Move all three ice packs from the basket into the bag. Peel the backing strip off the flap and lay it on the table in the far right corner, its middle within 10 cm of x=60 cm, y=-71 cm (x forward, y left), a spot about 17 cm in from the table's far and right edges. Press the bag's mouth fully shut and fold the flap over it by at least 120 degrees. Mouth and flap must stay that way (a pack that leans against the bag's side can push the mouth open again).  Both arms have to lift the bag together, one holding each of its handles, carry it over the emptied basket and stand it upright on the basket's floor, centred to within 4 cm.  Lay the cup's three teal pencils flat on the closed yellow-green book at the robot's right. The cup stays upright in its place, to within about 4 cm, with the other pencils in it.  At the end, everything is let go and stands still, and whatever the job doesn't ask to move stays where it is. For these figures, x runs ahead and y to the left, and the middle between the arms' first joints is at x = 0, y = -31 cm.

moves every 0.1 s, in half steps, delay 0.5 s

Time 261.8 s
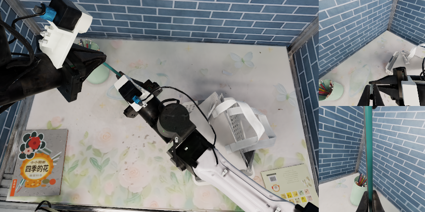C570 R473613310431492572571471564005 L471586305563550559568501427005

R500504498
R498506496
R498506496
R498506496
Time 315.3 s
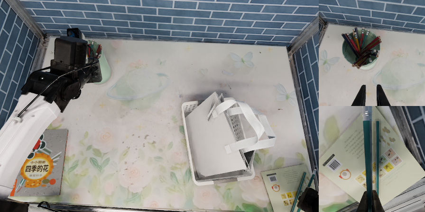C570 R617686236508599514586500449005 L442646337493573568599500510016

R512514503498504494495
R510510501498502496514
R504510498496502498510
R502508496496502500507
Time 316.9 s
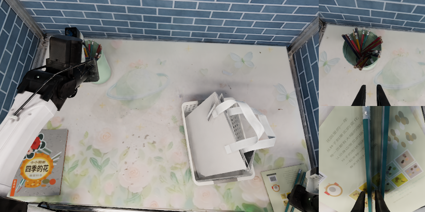C570 R617696236505600507586499449015 L439647338496574567600499507016

R502462506512498497500 L489504513496510500500
R502464508512498495500 L491504513496510500500
R503462510512496495500 L491504511496510500500
R505462510512496495500 L489502511496510500500
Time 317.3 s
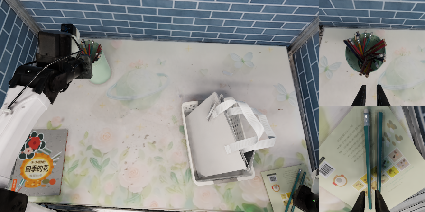C570 R617690236509599509586497449015 L437647341501575566600500499016

R504466508510496495500 L490502509496506502500
R504472508508496496500 L494502508
R504478508508496498500 L498502506
R505480510508496498500 L498502506
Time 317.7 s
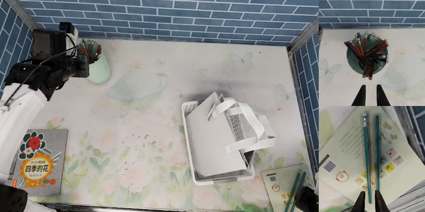C570 R617687236510599511585498448015 L435648342503576565600500496016

R507480510508496496500 L498502506
R507480510508496496500 L498500506
R506482508506498496500 L498502504
R504488506
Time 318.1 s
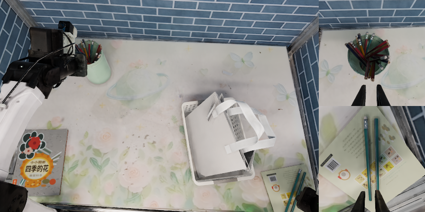C570 R617685236510599513585498448015 L434648342504576565600500493016

R500496502
hold
hold
hold
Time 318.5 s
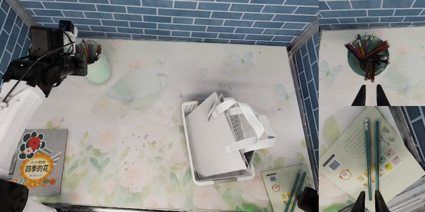C570 R617684237511598515586498448015 L434648343504576564600500493016

hold
hold
R495474514508498496500 L503496516504508504500
R488450531514496491500 L506494532507516510500
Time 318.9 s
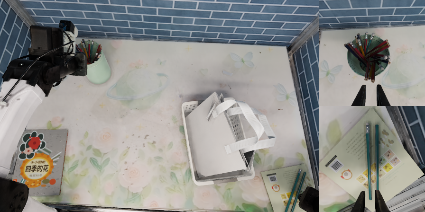C570 R617683237511598516586498449015 L434648343505577564600501492016

R484428545519494487500 L508490546509522514500
R484438541518496491500 L508492538507518512500
R480442535518500495505 L508492540507520512494
R478444533518502495505 L510492542509522514494
R474430541522500493500 L511494550509524516500
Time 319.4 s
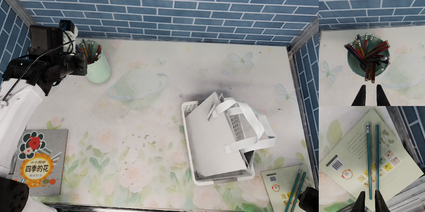C570 R617681237512598517586498449015 L434648344505577564600501491016

R482442535520502493500 L510498538505520514500
R482440533522502495500 L512502537505518512500
R478440533524500497500 L514504537505516510500
R474428541528498495500 L516508545505516510500
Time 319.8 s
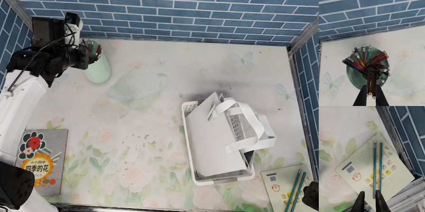C570 R615670244519594527588496453018 L435647351507575566598508481012

R480438535524498495500 L514510535502514508500
R480438535524498495505 L514514529500512506500
R476438535526498497505 L513516525500510506500
R470426542530496494500 L514514531500510506500
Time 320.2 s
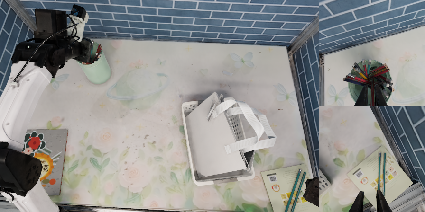C570 R612660249524590538589496454019 L436646358508573568595515473011

R480440533526498495500 L511514521500508504500
R480438535526496497500 L509518512
R476436537528494497500 L504520504
R468420546534490496500 L502520506
